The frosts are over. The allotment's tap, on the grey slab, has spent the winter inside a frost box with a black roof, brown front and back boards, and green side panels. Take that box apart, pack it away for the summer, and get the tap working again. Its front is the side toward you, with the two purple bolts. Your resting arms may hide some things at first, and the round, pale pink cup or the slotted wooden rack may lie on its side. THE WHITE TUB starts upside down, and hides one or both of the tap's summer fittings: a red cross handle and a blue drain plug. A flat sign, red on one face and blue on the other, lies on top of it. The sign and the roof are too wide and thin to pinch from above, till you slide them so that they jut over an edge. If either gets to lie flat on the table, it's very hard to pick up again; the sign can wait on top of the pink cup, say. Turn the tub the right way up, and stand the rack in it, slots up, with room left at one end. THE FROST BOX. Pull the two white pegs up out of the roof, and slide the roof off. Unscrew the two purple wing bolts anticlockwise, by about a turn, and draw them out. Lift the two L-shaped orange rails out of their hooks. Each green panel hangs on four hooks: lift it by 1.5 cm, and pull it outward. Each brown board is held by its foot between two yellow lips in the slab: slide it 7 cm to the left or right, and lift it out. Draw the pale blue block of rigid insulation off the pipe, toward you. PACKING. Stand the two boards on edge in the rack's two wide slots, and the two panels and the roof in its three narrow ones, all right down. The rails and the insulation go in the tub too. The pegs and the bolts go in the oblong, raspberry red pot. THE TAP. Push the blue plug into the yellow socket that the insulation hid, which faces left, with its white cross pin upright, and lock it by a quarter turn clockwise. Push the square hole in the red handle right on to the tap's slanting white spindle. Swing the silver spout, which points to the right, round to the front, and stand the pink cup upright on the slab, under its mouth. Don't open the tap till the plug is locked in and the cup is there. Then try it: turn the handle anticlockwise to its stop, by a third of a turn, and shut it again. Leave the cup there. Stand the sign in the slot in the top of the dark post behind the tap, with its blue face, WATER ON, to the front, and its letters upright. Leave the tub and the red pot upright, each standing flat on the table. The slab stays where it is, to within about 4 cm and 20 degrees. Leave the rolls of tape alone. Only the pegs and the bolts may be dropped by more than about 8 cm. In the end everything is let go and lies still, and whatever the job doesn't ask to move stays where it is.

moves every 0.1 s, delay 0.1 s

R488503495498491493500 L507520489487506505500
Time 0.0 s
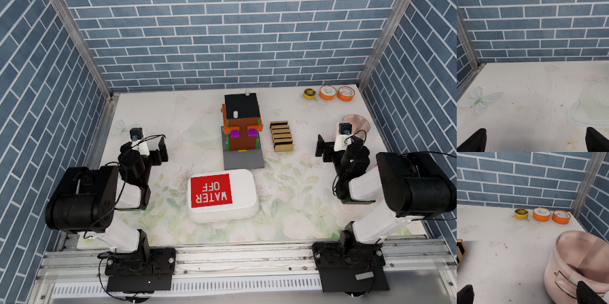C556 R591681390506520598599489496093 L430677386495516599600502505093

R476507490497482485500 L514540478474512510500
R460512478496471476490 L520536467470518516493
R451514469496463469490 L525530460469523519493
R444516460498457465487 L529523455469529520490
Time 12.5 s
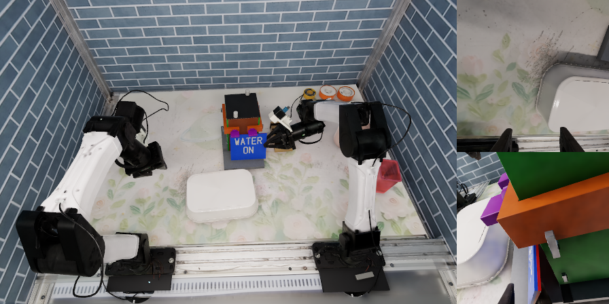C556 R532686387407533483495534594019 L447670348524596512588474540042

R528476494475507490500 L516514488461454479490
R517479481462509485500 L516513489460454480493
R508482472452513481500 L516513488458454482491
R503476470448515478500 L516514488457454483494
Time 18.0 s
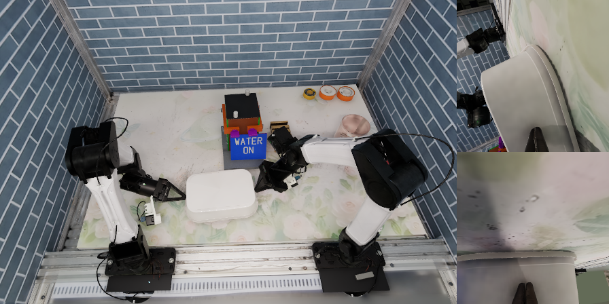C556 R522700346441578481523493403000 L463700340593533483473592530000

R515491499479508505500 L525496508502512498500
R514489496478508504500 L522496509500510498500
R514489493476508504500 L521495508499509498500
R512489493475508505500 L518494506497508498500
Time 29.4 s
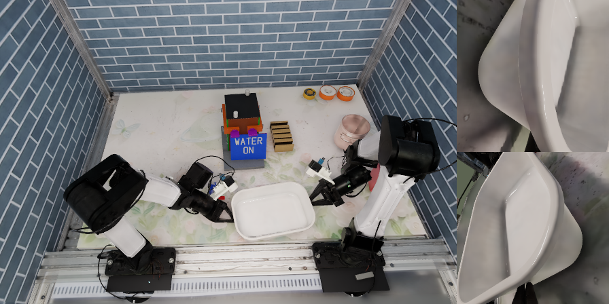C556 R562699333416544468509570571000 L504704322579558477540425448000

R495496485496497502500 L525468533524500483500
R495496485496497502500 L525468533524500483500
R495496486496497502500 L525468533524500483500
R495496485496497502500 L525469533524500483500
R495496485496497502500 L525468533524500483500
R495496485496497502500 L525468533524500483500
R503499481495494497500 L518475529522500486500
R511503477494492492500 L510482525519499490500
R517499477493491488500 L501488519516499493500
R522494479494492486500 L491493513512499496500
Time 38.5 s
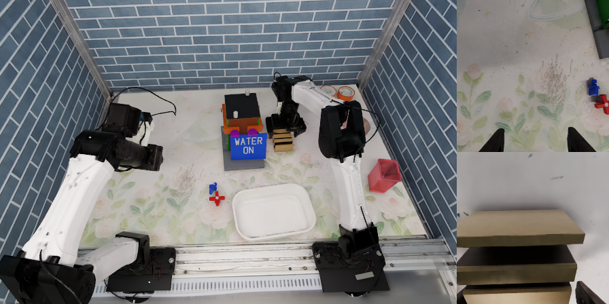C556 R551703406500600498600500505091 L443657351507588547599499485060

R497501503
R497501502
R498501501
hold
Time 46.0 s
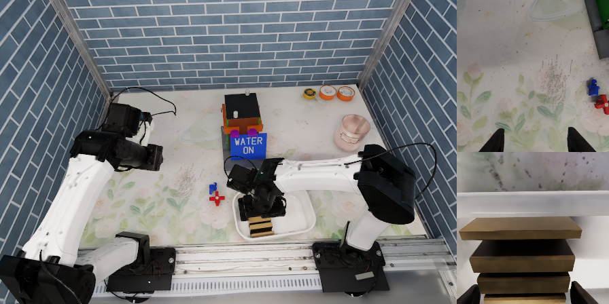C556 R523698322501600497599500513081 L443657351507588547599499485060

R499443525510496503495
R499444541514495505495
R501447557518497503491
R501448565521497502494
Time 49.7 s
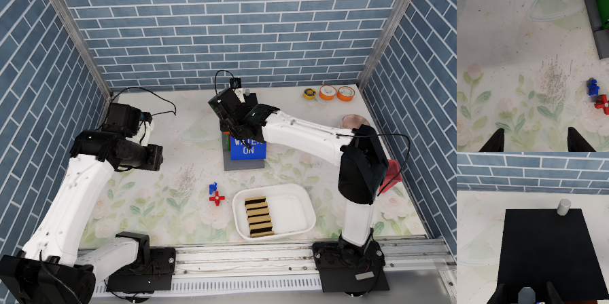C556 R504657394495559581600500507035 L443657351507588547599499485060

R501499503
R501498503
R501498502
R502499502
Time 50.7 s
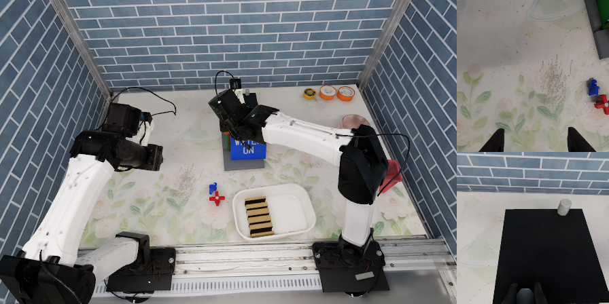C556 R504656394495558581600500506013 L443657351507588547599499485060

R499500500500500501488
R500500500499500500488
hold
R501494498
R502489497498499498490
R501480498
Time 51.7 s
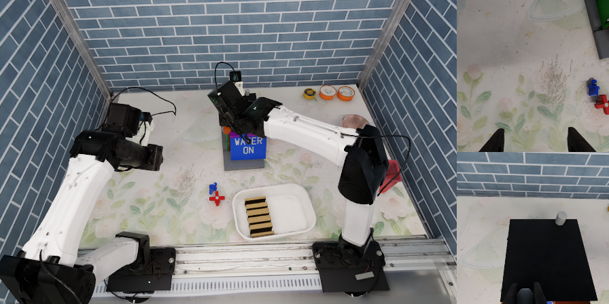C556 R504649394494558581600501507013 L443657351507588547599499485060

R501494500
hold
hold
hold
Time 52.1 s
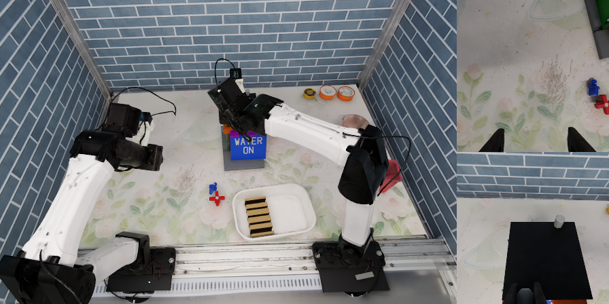C556 R504648394494558581600501507013 L443657351507588547599499485060

R500498500
R500498501
hold
hold
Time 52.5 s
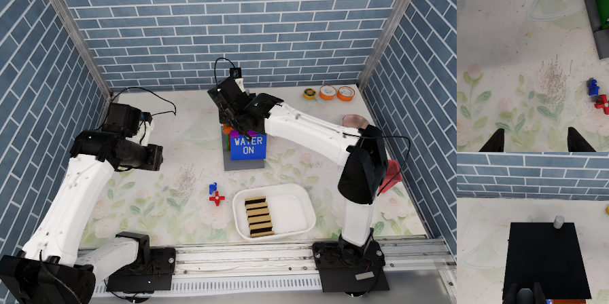C556 R504647394494558581600501507013 L443657351507588547599499485060

hold
hold
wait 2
R508497496498501498490
R517495491495502496490
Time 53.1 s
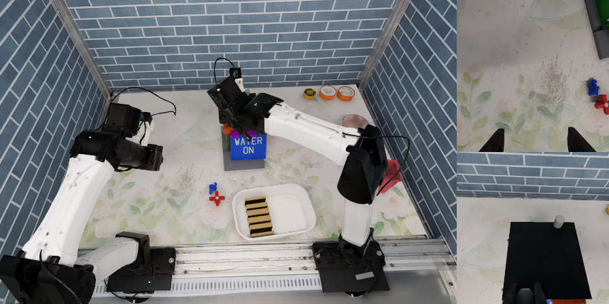C556 R504648394495559581600500507013 L443657351507588547599499485060

R540489485492505495490
R561484480490508494490
R581476474489511496490
R591468469490513498490
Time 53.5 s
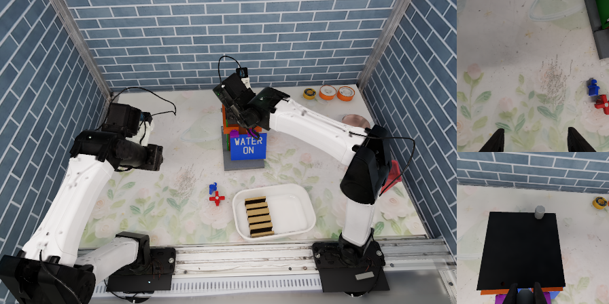C556 R514647392502566575600493503013 L443657351507588547599499485060

R594475465489513499490
R592488463487514498490
R588506462485513498490
R584516462484513499490
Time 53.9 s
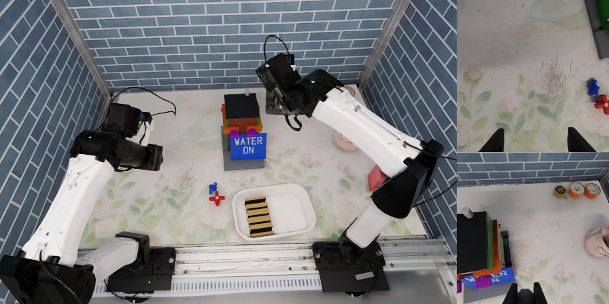C556 R543636385513571569599493488013 L443657351507588547599499485060

R582524460484512501490
R579524460485511503490
R576525460487509505490
R574525462488508507490
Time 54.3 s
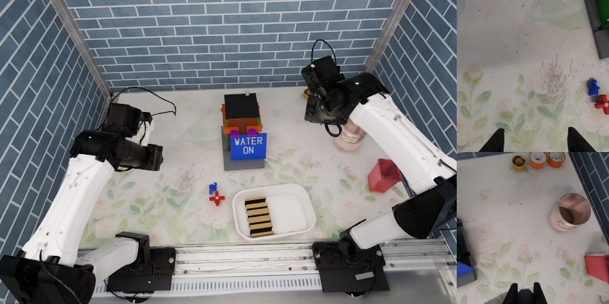C556 R575643375524582552595491470013 L443657351507588547599499485060

R573525464491507508490
R571525468494506509490
R572527472498506508490
R573527479502506506490
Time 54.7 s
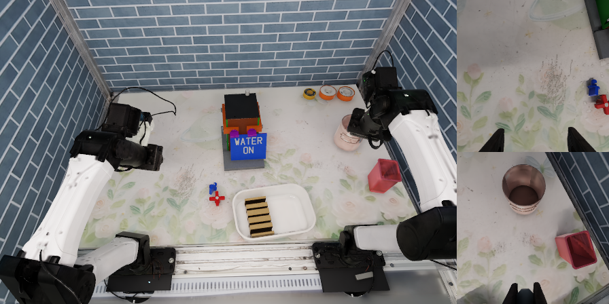C556 R604651364526588539588495453013 L443657351507588547599499485060

R564538482502505505490
R554548485502504504490
R532548492501500503490
R516542500501497502490
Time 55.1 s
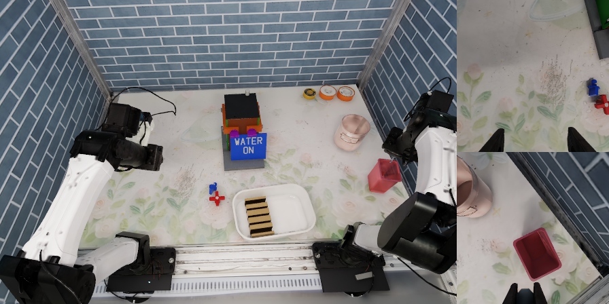C556 R625664356526591532581498441013 L443657351507588547599499485060

R505529506502495501490
R503521504503497501490
R501511502503498500490
R500506501
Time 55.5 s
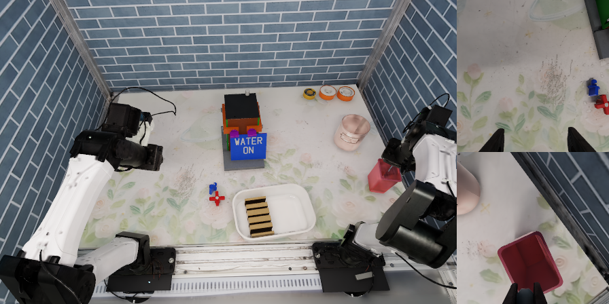C556 R628674356524592532582499443013 L443657351507588547599499485060

R498504501
R497504500
R497505499
R497504498
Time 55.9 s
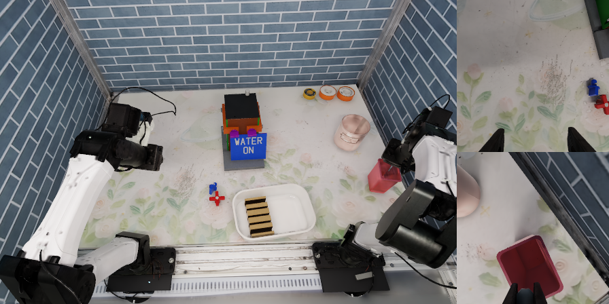C556 R628675356523591533583499444013 L443657351507588547599499485060

R498501499
hold
R500497500
R500497499
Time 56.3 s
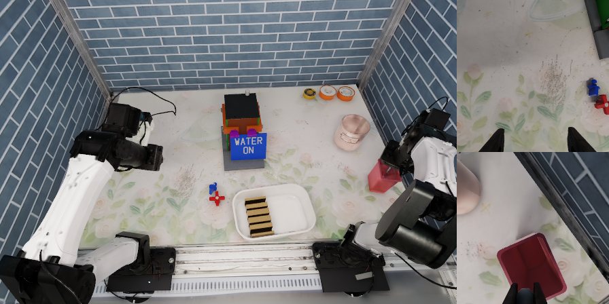C556 R627675356523591534583500444013 L443657351507588547599499485060

hold
hold
hold
hold
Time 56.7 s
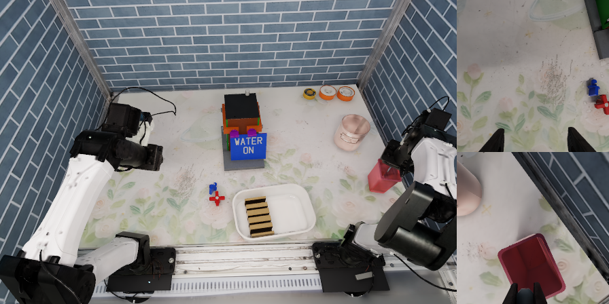C556 R627675356523591535583500444013 L443657351507588547599499485060

R504501502
R508501504499502501490
R510501505
R510500507
R508496508
R507494508
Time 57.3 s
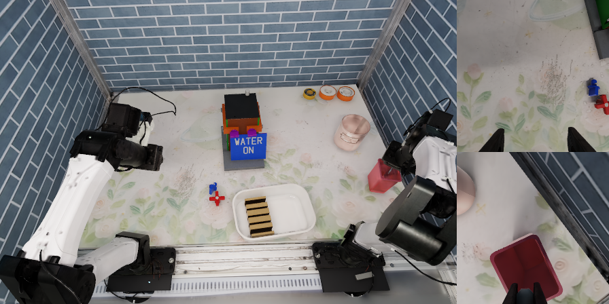C556 R629677356522592532582500443013 L443657351507588547599499485060

R505494508
R505495507
R504496507
R504495507
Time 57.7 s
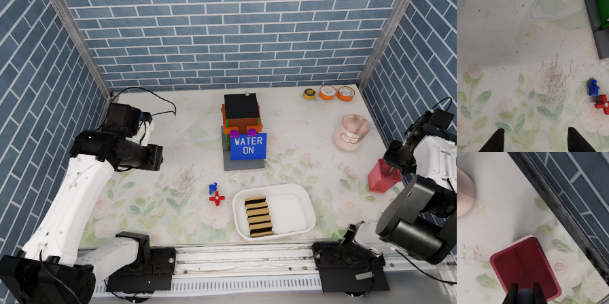C556 R629676356523592533582500443013 L443657351507588547599499485060

R503496505
R502498503
hold
hold
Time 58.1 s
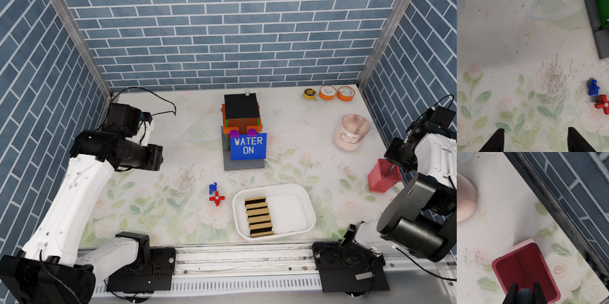C556 R630675358523591534582500443013 L443657351507588547599499485060

hold
hold
hold
R500500500500501500522
R500500500500501500522
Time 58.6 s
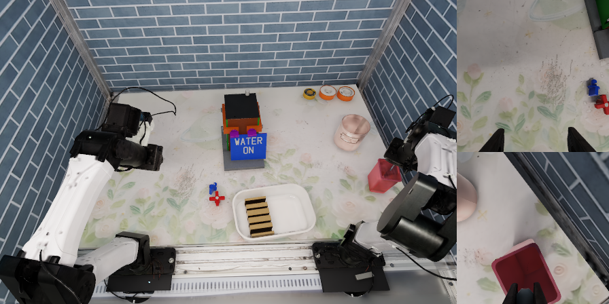C556 R630675358523591533582500443015 L443657351507588547599499485060

R500500500500501500517
hold
hold
hold
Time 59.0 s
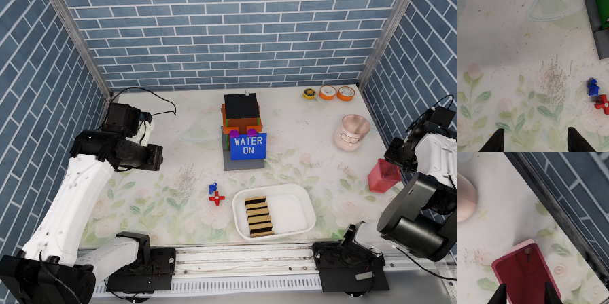C556 R630675358523591533582500443033 L443657351507588547599499485060

R496492502501498500500
R491485505502496500500
R473478515505488500500
R454475523507480500500
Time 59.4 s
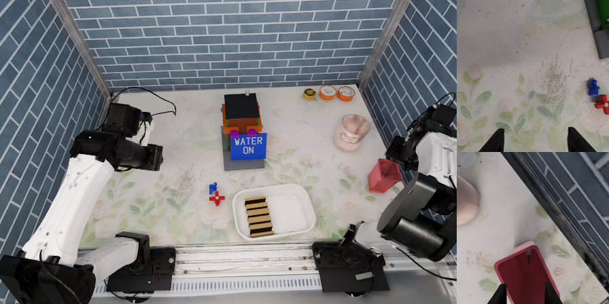C556 R629672360523590536583501445033 L443657351507588547599499485060

R435472530510472500500
R428467534513469499500
R425467537514468499500
R425468539514468499500
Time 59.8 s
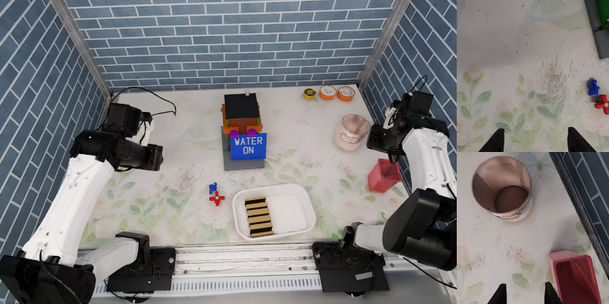C556 R607664371510585551596505474033 L443657351507588547599499485060

R425470541514470500500
R425472543514471500500
R424477544512472501500
R423480544512473501500
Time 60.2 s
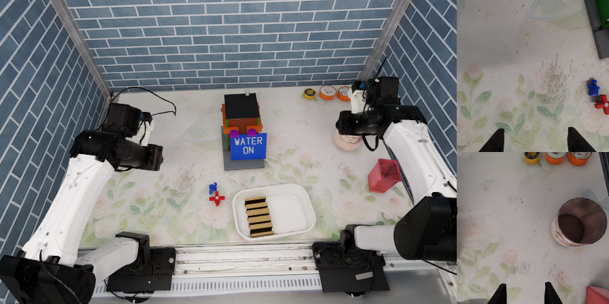C556 R582656384490578561600506507033 L443657351507588547599499485060

R423479543512474502500
R422478542512473502500
R422477542512473502500
R421477541513473503500
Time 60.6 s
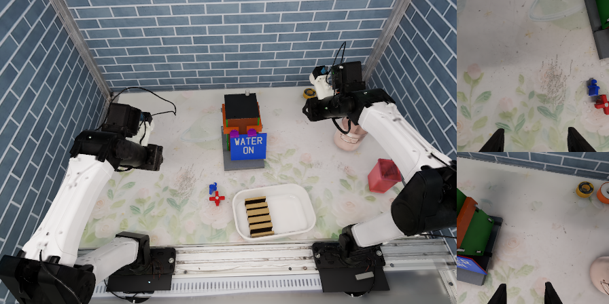C556 R557651397471572563593506535033 L443657351507588547599499485060

R421479539513472503500
R420480539513472504500
R426485538512474504500
R431489535512475504500
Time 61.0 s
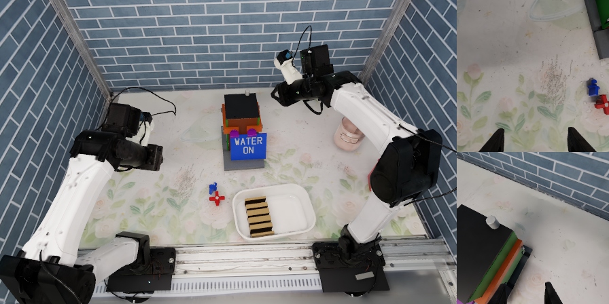C556 R532646411452564560581505559033 L443657351507588547599499485060

R447498524509480503500
R460504516507484502500
R473505508505488501500
R480503506504491501500
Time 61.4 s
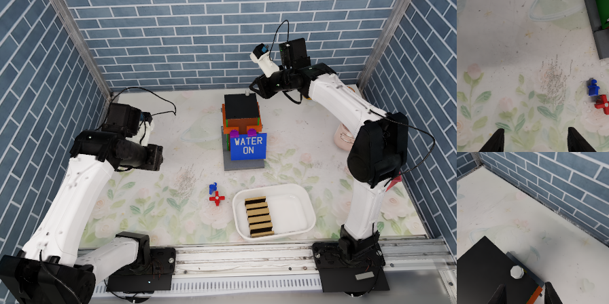C556 R519648418442560555571503571033 L443657351507588547599499485060

R486500503504493501500
R489498501503495501500
R491498500502496501500
R492499499502497501500
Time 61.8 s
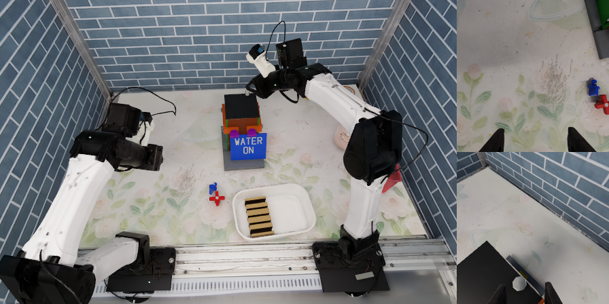C556 R518648419440559554569502573033 L443657351507588547599499485060

R492500499502497501500
R493502499501497500500
R494503499
R497504499
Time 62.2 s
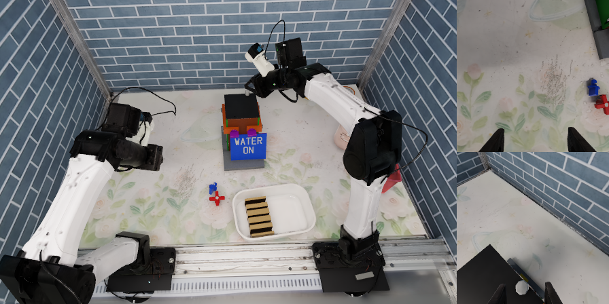C556 R516647419439558554567501574033 L443657351507588547599499485060

R499503500
hold
hold
hold
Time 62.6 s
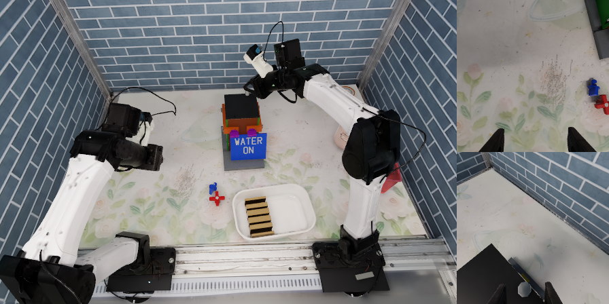C556 R516648419439558553566501575033 L443657351507588547599499485060

R498504502501500501500
R497508505502500501500
R496517504
R496526502
R496528500497501499500
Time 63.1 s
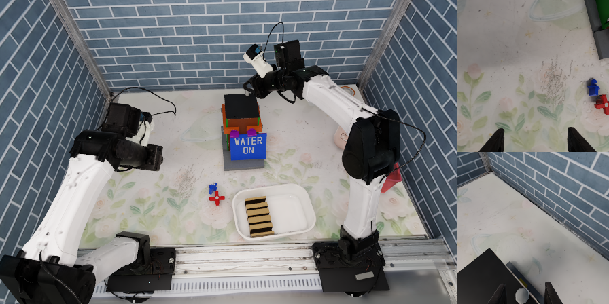C556 R515650420438556555566500575033 L443657351507588547599499485060

R497523500497501499500
R499514500
R501509500
R502507500
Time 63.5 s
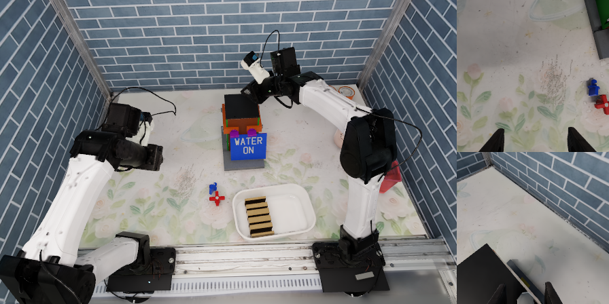C556 R513654420438557554566500576033 L443657351507588547599499485060

R502508499
R502508499
R502509499
R502507499
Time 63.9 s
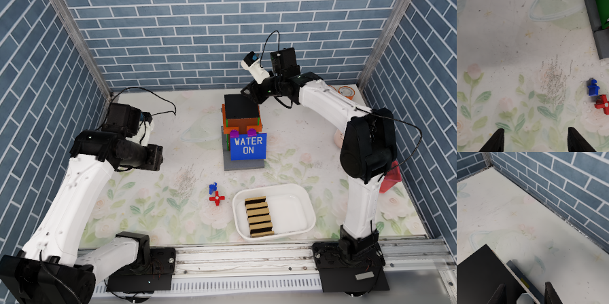C556 R513655420438557554566501575033 L443657351507588547599499485060

R502505500
R502502500
hold
hold
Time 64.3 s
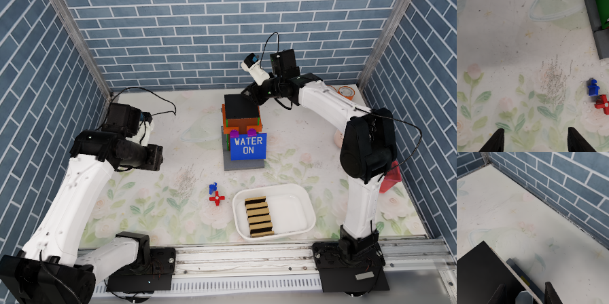C556 R514656420439558554567501575033 L443657351507588547599499485060

hold
hold
R500500500500500500467
R500500500500500500467
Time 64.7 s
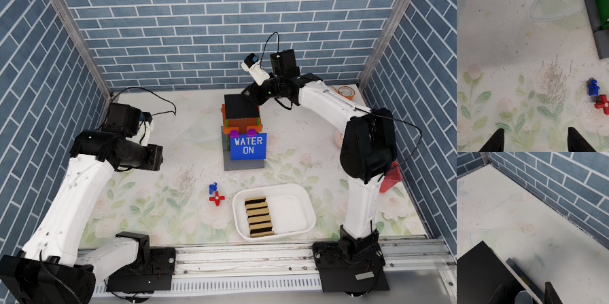C556 R514656420439558554567501574013 L443657351507588547599499485060

R500500500500500500487
R501500500500500500488
R501500500500500500488
R501495498499500500490
R502491496497500499490
R502482497498500499490
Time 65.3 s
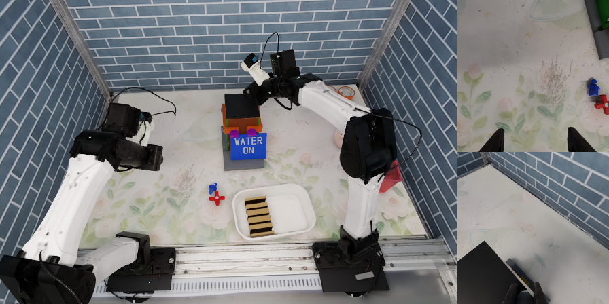C556 R514656420439558554567501574013 L443657351507588547599499485060

R501474499499500500490
R500471501501500501490
R500476502502500501490
R501487501
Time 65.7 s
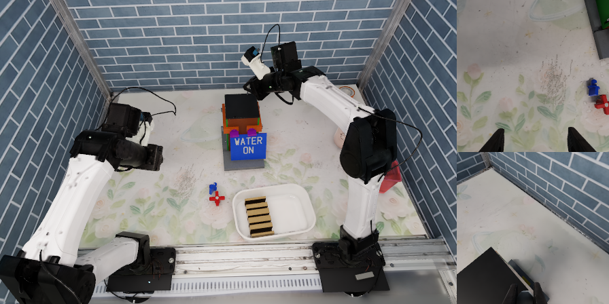C556 R514649420439557554567501575013 L443657351507588547599499485060

R501493500
R501493500
R500492501
R500492502
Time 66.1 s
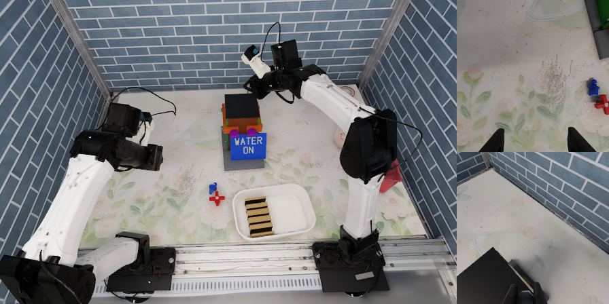C556 R514649419439558553567502575013 L443657351507588547599499485060

R500493502
R500496501
hold
hold
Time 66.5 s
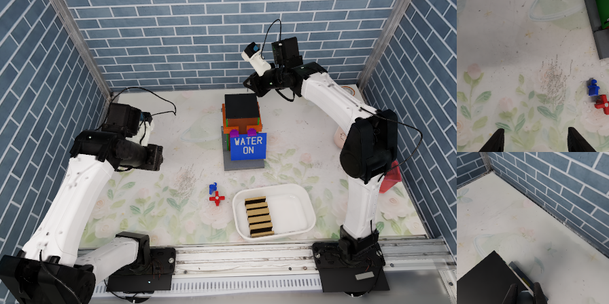C556 R514647420438557554567501575013 L443657351507588547599499485060

hold
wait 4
R506496499499503499490
R513492498497506498490
R533488491495513497490
